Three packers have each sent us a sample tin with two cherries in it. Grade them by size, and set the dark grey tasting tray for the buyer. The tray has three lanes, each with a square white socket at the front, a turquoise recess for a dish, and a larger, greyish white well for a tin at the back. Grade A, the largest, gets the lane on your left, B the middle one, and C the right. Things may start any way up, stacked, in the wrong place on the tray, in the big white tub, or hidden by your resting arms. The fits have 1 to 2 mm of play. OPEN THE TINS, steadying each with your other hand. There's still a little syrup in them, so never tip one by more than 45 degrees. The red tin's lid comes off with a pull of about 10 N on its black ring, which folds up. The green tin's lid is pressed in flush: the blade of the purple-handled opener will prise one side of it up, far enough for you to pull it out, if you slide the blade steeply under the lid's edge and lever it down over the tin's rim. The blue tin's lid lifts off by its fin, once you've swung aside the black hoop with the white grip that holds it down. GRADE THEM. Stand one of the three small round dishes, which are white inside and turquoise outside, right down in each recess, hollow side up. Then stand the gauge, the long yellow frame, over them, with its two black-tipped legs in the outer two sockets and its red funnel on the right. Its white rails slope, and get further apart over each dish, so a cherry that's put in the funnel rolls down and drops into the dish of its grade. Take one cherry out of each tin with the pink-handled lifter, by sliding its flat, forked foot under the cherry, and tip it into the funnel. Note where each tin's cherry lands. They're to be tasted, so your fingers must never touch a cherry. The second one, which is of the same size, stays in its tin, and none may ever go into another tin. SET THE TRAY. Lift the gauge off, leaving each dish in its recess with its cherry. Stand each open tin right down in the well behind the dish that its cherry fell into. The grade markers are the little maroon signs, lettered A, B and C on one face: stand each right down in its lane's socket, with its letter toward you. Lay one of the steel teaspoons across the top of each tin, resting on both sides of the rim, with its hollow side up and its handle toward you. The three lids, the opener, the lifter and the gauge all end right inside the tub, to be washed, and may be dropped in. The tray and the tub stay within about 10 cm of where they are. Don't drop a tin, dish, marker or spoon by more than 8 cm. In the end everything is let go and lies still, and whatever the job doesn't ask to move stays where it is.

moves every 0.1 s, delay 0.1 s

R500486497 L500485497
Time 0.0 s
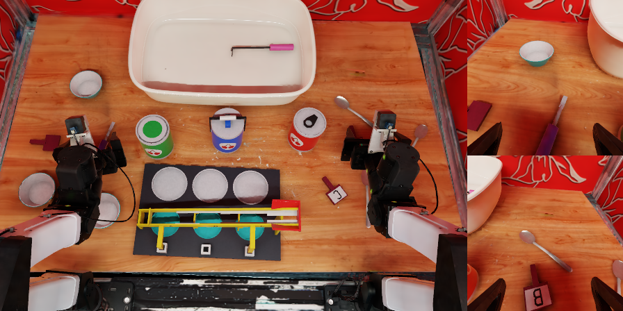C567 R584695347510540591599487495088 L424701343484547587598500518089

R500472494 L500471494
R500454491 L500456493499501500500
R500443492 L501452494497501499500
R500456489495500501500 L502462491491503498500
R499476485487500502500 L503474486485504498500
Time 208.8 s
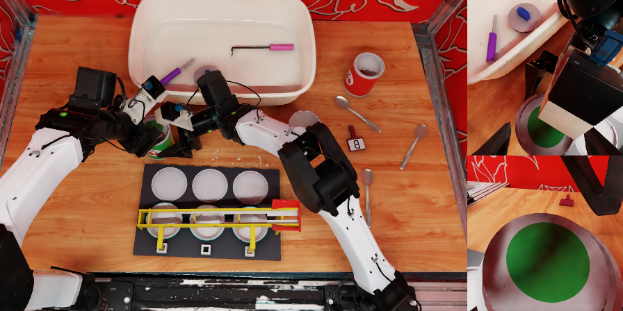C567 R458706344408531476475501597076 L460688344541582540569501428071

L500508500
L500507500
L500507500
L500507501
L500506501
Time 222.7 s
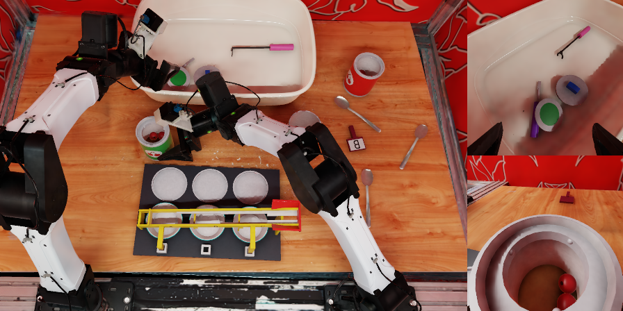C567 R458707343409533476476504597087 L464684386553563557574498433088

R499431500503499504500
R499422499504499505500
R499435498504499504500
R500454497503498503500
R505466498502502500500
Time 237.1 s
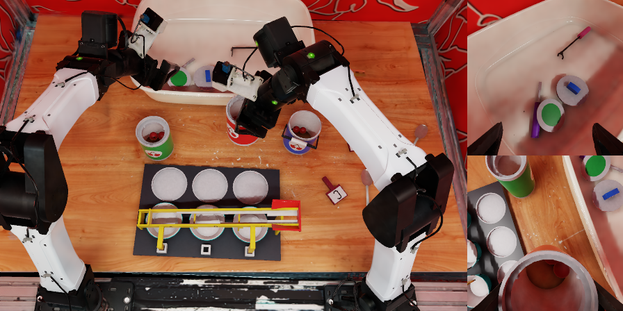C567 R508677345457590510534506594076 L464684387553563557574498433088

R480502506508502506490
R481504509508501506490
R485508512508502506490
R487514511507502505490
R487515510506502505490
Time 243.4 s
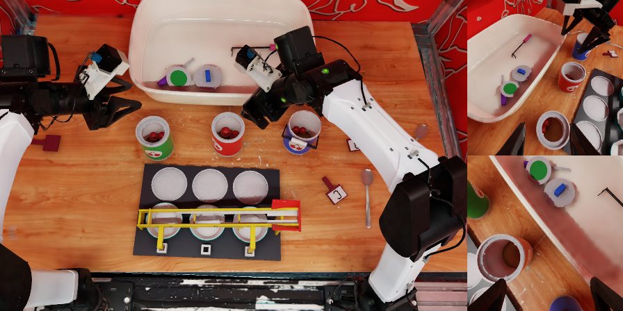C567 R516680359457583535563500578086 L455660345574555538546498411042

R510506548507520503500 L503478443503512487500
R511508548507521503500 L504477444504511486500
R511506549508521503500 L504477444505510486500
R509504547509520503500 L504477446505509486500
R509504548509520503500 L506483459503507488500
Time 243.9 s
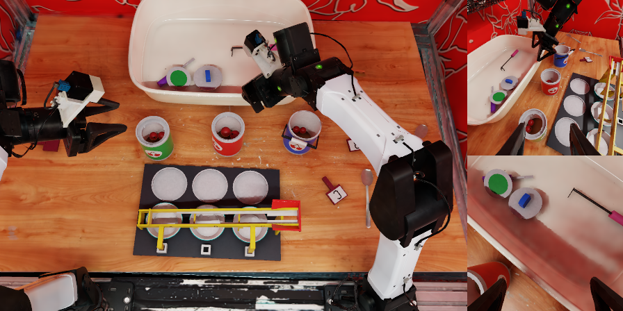C567 R518686372464581547578499562086 L452651329583544534537502407042

R511505550509521504500 L508490472500506491500
R512507551510522504500 L508496481498504493500
R513508550509522503500 L507499486497503494500
R513507549509522503500 L506499487497502494500
R513506549509522503500 L505499488497502495500
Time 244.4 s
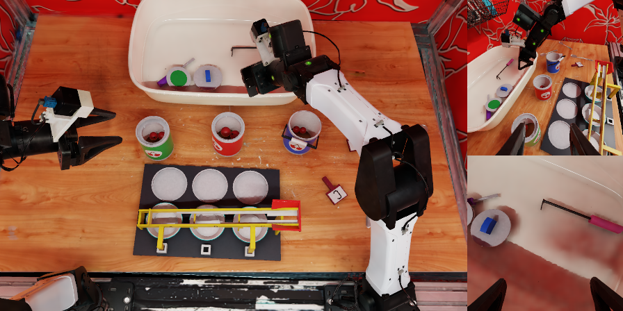C567 R520692384472578556589499546086 L453648323586539532533504406042

R514505547510522503500 L504498490497501496500
R515506546509522503500 L502497494
R516506545509522503500 L501498496
R516505542508521503500
R516503535508518502500
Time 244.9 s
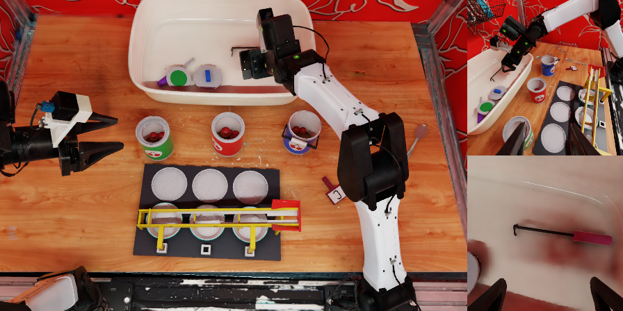C567 R522697399483573566597500525086 L454648320589536530532500405042

R515501530507516501500
R514499526506514501500
R513499523506513500500
R514501519504512500500
R515504516503511499500
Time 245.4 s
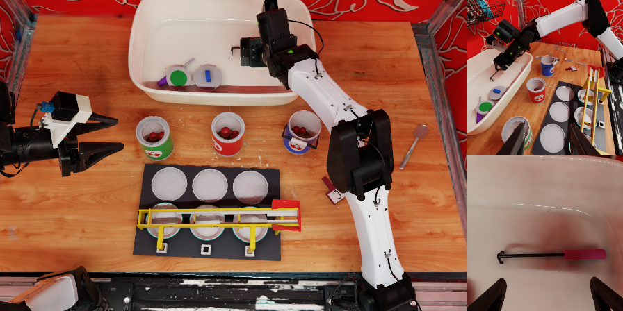C567 R524698409492569572600503509086 L454648320589535530532499405042

R514505515502510499500
R515506514502510499500
R515506513502509498500
R514505510502508498500
R512504508501506498500
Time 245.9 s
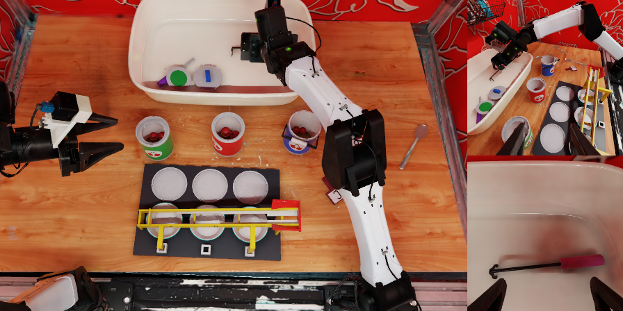C567 R525699412495567574600504503086 L454648320589535530532499405042

R511502506501505498500
R510501506502505498500
R511502506502505498500
R511502506502504498500
R509502506502504498500
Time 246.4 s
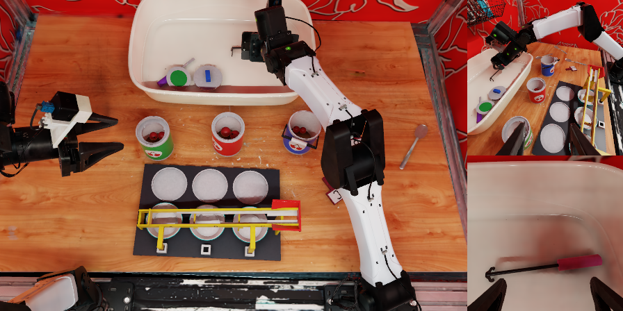C567 R526699413497568574600504500086 L454648320589535530532499405042

R506502505501503498500
R502499504
R499498501
R499498499
R499498499
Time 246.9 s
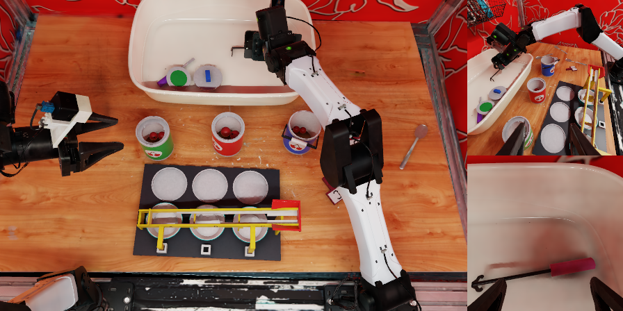C567 R529701415502567575600501496086 L454648320589535530532500405042

R499499499
R499499499
R499498499
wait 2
R500498500
R500498500
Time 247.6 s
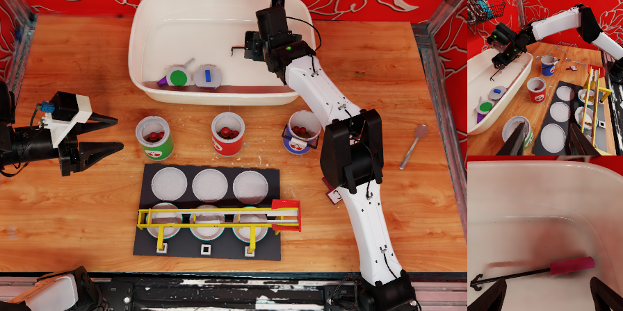C567 R529701414502567574600501496086 L454648320589536530532500405042

R506502505501500502491
R512506509501500504491
R510506509501500504495
R512510511501500505500
R509513510501500505500
R506515510501499505500
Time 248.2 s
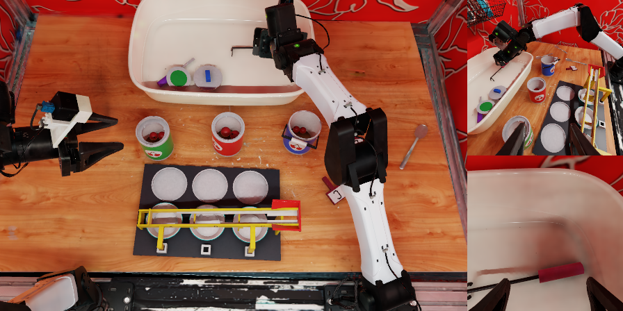C567 R534700417502566575600504494078 L454648320589536530532500405042

R502516507500499504500
R501517506500499503500
R501515506
R501513507
R502512507
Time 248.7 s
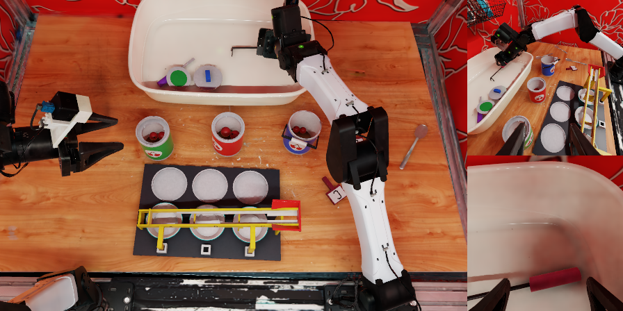C567 R536704418501567574600506493078 L454648320589536530532500405042

R503511507
R502510506
R500508505
R498508504
R498509503
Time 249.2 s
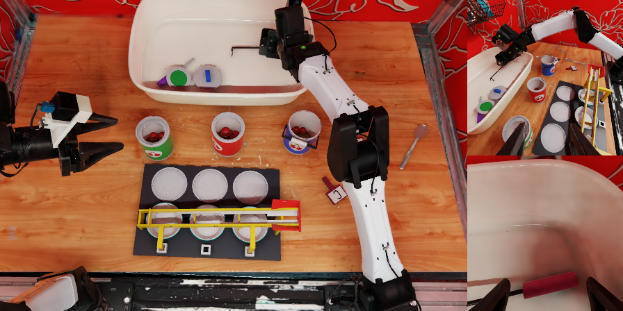C567 R538705420501566575599507493078 L454648320589536530532500405042

R498509502
R498509502
R498508502
R499507501
R499505500
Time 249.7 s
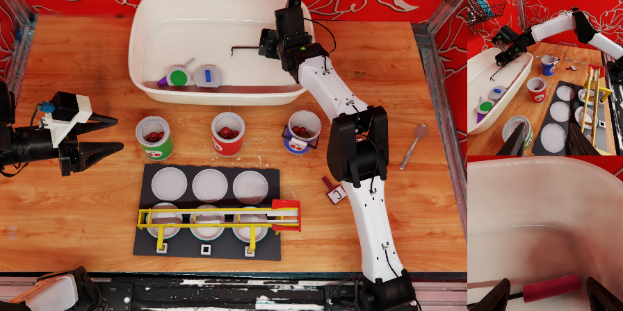C567 R538706420499566575599508494078 L454648320589536530532500405042

hold
hold
hold
R504500499
R507501499
R506501499
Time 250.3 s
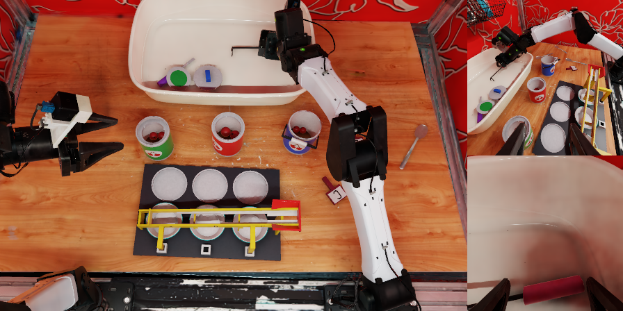C567 R537707421499566575600508494078 L454648320589536530532500405042

R506501498
R507503497
R507506496
R507508496
R507511495497501499500
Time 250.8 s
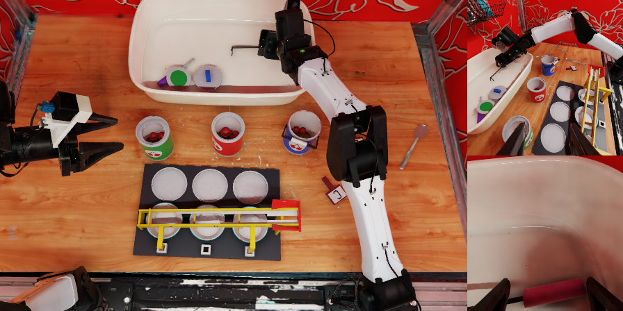C567 R537707422498564577600509495078 L454648320589536530532500405042

R507512494495501499500
R507513493495501499500
R507513492494501499500
R507513492494501499500
R507513492494501499500
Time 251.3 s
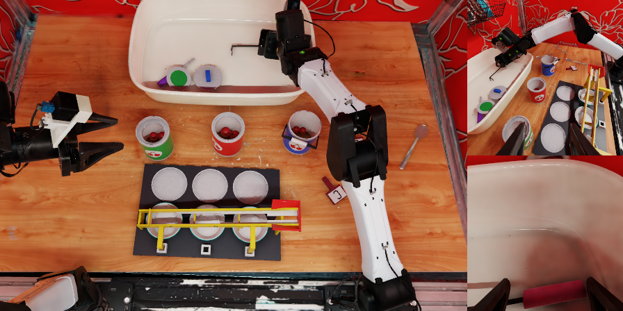C567 R537707422498562578599509496078 L454648320589536530532500405042

R507513492494501499500
R507513492494501499500
R507513492494501499500
R507513492494501499500
R507512492494501499500
R506512493494501499500
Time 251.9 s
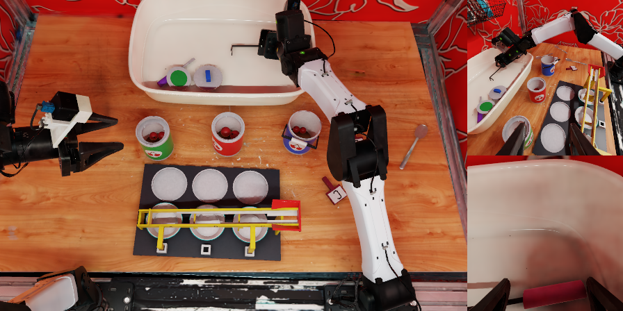C567 R537707422497562579599509496078 L454648320589536530532500405042

R506511494495501499500
R506511494495501499500
R506511494495501498500
R506511494495501498500
R505510495496501498500
R505510495496501499500
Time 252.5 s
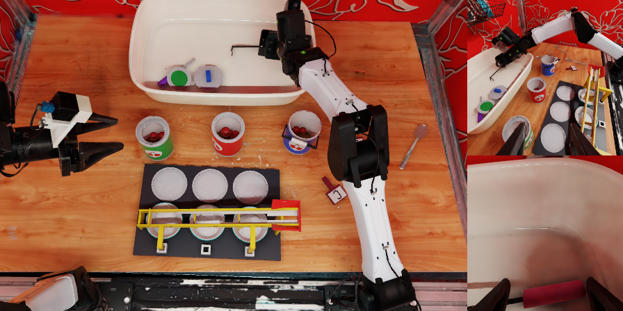C567 R537707422497562578599510497078 L454648320589536530532500405042

R505510495496501499500
R505510495496501499500
R504510496497501499500
R503510496497501499500
R503509497497501499500
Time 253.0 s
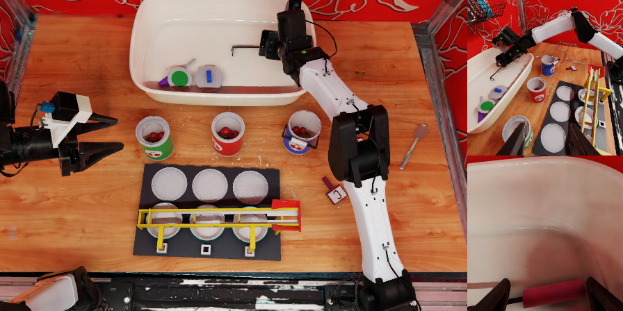C567 R538707422497563578599510496078 L454648320589536530532500405042

R502509497497501499500
R502509497497501499500
R503509497497501499500
R503509497497501499500
R502509497497501499500
R502509497497501499500
R503509497497501499500
R503509497497501499500
R501506498
R501502499499501500500
R500498500
R499494501501500500500
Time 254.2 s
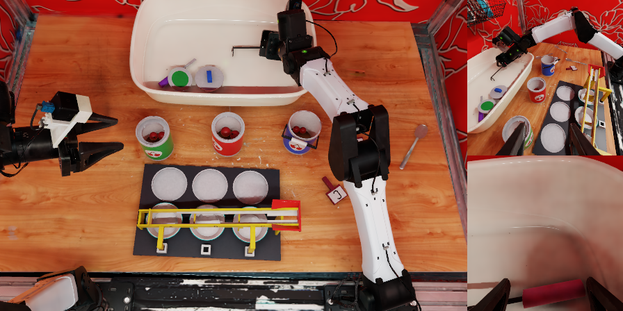C567 R538707421497564577599509496078 L454648320589536530532500405042

R501494502501505499500
R501488509505511497500
R502486512506515494500
R503487514507518492500
R499487512508514494500
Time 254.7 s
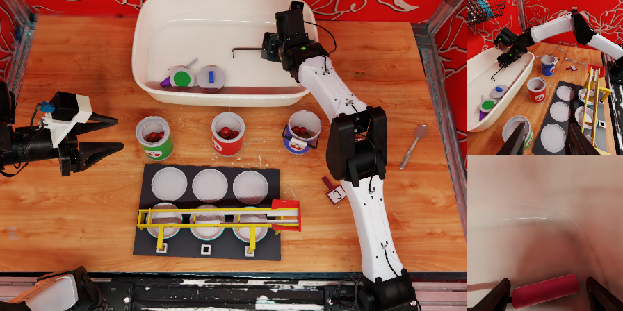C567 R541710419506570571599506487078 L454648320589536530532500405042

R496486509509509496500
R493485508509505498500
R492485509509503498500
R491488510509502499500
R490490510509501499500
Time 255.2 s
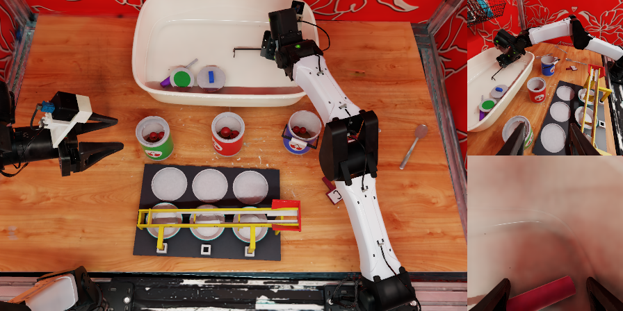C567 R542710420515569570597501478078 L454648320589536530532500405042

R490493510509500500500
R489495511508500500500
R489497510508499500500
R489498509507499501500
R489499509507499501500
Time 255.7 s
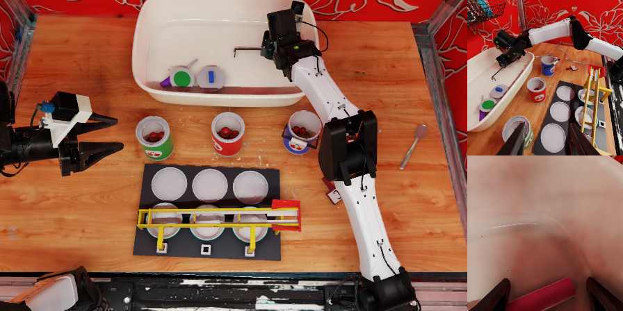C567 R543710420518568572597500476078 L454648320589536530532500405042

R489500508506498501500
R488500507506498501500
R488500507505498501500
R489500506504498501500
R489499505504498501500
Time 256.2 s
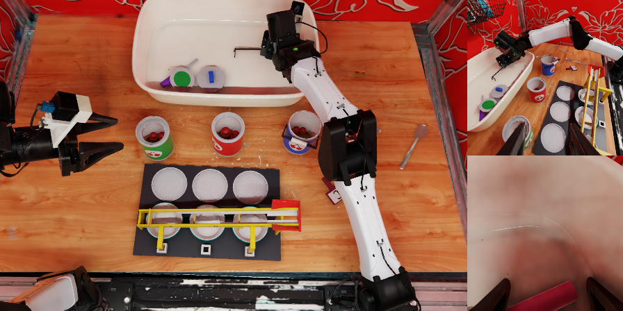C567 R543711421518566573597501475078 L454648320589536530532500405042

R489499505504498501500
R489499505504498500500
R489499505504498501500
R492499506504498501500
R493499504503499500500
R494499503
R494498501
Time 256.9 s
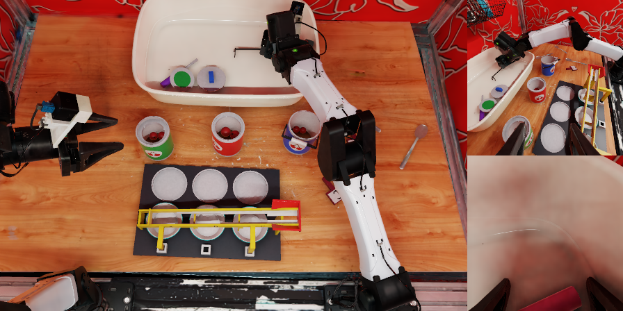C567 R543711422518564575597502475078 L454648320589536530532500405042

R495498500
R495498499
R495498499
R495498500
R496498500
R496498499
R498498499
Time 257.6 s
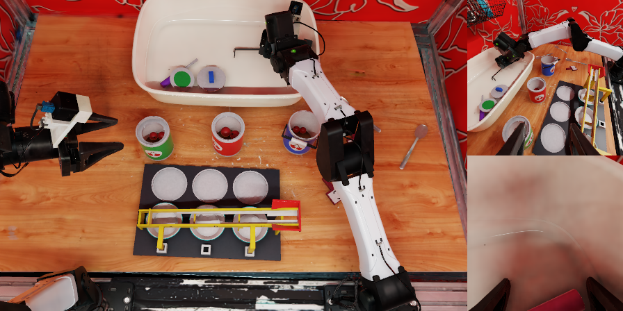C567 R542711423518563575597502475078 L454648320589536530532500405042

R499498499
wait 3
R498499497500498501500
R496499496
R495498494499497501500
R494497493499496501500
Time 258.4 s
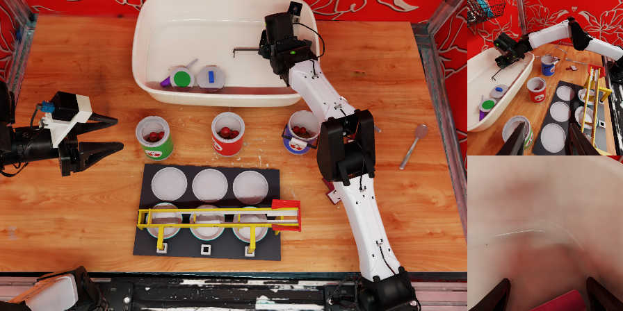C567 R542711423518562576597502475078 L454648320589536530532500405042

R492498491498494502500
R489497491498492502500
R488496493498490503500
R487496494498489503500
R487496494498488503500
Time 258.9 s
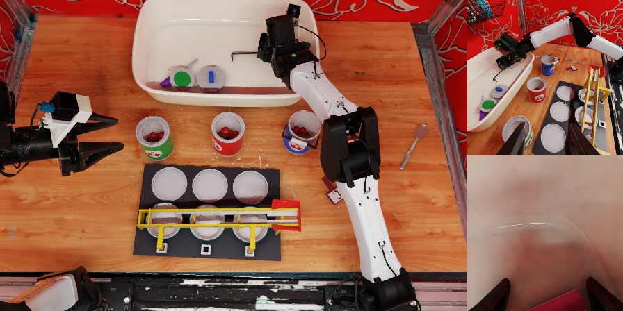C567 R539711421512564576598505481078 L454648320589536530532500405042

R487495494498488503500
R488494494498488503500
R489494494498488504500
R493493496499491503500
R496493498500494503500
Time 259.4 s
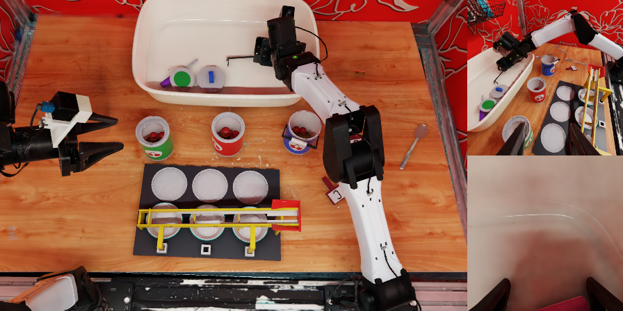C567 R535712419500565576600507494078 L454648320589536530532500405042

R499493499500496503500
R500493499500498503500
R501493500500498503500
R501493500500499503500
R501493500500499503500
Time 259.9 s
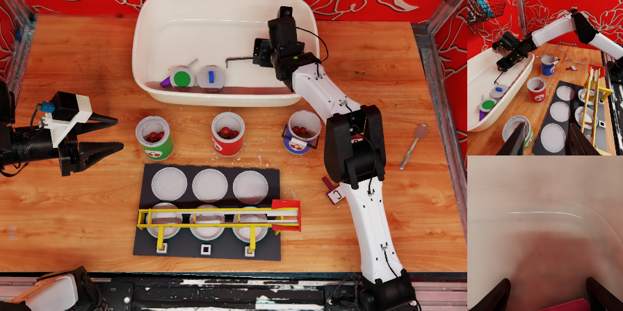C567 R534712418497566575600507498078 L454648320589536530532500405042

R502494500
R502494501
R502494502
R502495502
R502495502
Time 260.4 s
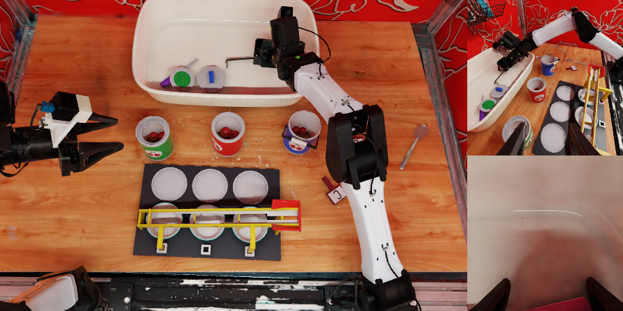C567 R533712418494566574600509500078 L454648320589536530532500405042

R502495502
R502495502
R502495502
R502495502
R501496502
R501496502
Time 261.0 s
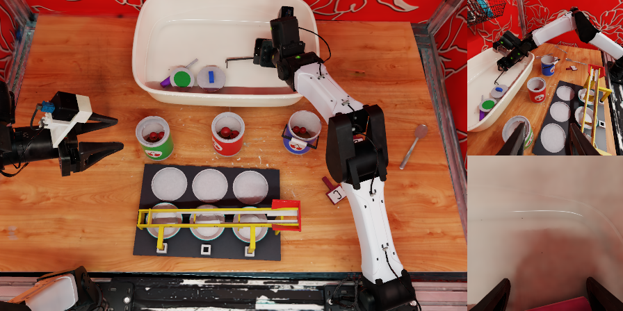C567 R533711418494567574600510499078 L454648320589536530532500405042

R501496501
R501496502
R501496501
R500496501
R500496501
R500496501
R500496502
R500496502
R500496502501500500481
R500496502501500500481
R499496502501500500489
R499496502502500500493
R499496503502500500493
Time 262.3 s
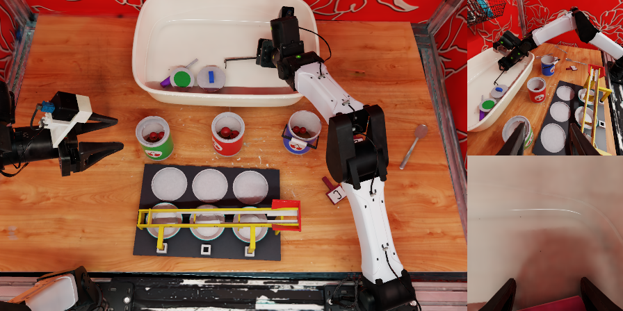C567 R534712417495567574600509499066 L454648320589536530532500405041

R499496503502500500493
R500496503
R499496503
R499496503
R500496503
R500496503
R499496502
R500497502
R500497502
R500497502
R500498501
hold
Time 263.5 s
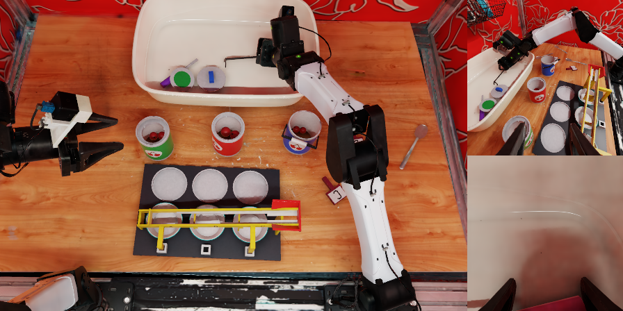C567 R534711418495567574600510499066 L454648320588536530532500405041

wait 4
R498494497
R497488495
R496482493
R494476491
R492472484500500500490
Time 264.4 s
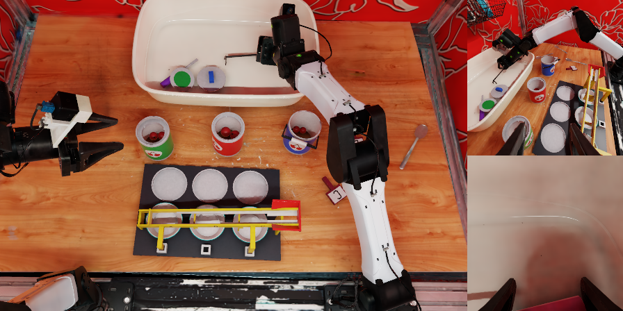C567 R534709418495565575600509498066 L454648320588536530532500405041

R490472477501500500490
R489474470502500500504
R488472470504500501500
R488469472506500502490
R488467474508501502490
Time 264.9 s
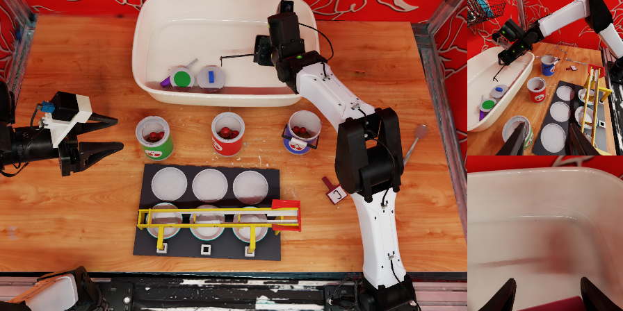C567 R531698410495564577600508500066 L454648320588536530532500405041

R489466474508502502504
R489467474508502502500
R493478483506502502490
R497489491503501501490
R500500498501502501504
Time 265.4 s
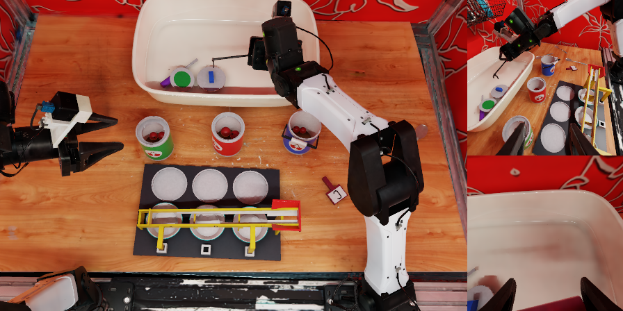C567 R526684400494556583600509501066 L454648320588536530532500405041

R502508498
R502508497498501500490
R501508497
R500508497498501500504
R500505498
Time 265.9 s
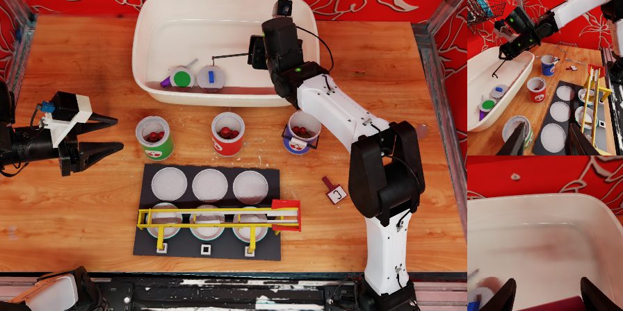C567 R526683400495555584600509501066 L454648320588536530532500405041

R500503499499500500490
R499503499
R499503499500500500504
R499503499
R499502499500500500490
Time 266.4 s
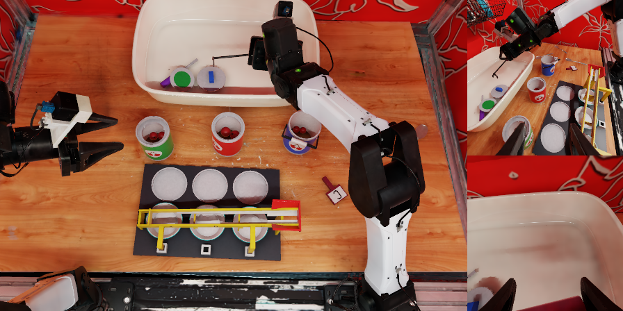C567 R526684399495555583600509500066 L454648320588536530532500405041

R499499501
R499498501501499500504
R499498501
R499498501501500500490
hold
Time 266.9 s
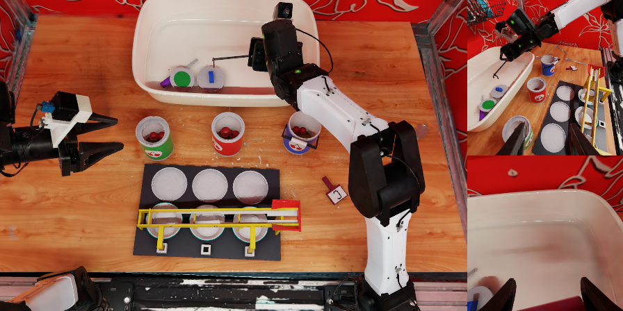C567 R526684399495555583600509500066 L454648320588536530532500405041

R499499500500499500504
hold
R500500500500500500490
hold
R503487495505496497504 L514495497500501500500
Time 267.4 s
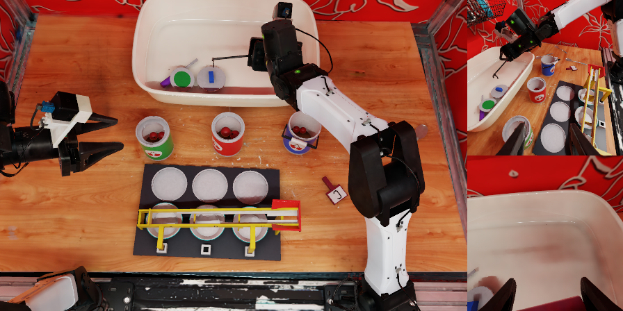C567 R526684399495555583600510500066 L454648320588536530532500405041

R505475491510493494500 L528491494500503500500
R506471490511493493490 L530490493
R506454494515492493490 L532488493501501501500
R507445497517491493504 L532489497500500501500
R509446495516490493500 L535489497
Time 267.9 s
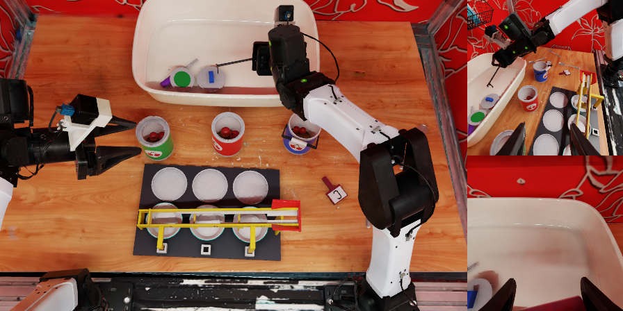C567 R528678395493548587600502507066 L464644316590535525527500404041

R510447494515490492490 L536487498500499501500
R512448493515490492490 L536485499500498501500
R514450492514490491504 L537484500501498501500
R509465494510492493500 L524487504501496500500
R509465491511492493490 L524484505503496500500
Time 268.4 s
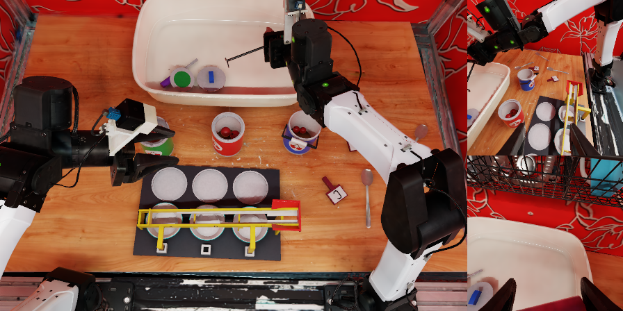C567 R531659392487533593598491517066 L480641310591537517519497402041

R509466488511491492490 L528480504504496500500
R511462484512490491504 L538476499505499500500
R509466489510492494500 L528477503506498499500
R509463485512492494490 L527478507505496498500
R508467481512491493490 L530478505505496498500
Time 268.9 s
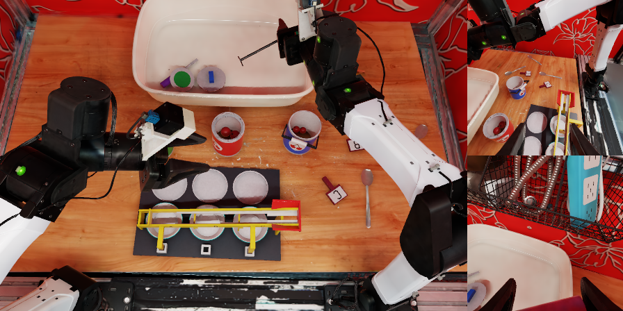C567 R535648388482524595595481523066 L492637307591539513516496401041

R511468475512490491504 L540475501505499498500
R508473483510492493500 L529476504506498498500
R507471479511492493490 L528476506506497497500
R507473475512491493490 L532476505505497497500
R509476469512490491504 L541474501505499497500
